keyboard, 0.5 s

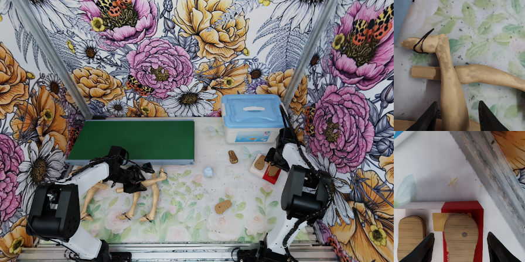R 381 827 496, 17 95 28, 83 1 -55, 64. L -245 841 396, 53 84 9, 28 -7 -96, 51. Camera 901, 0 76 65, 100 0 0

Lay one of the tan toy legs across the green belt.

R> x1 L> f1 x1
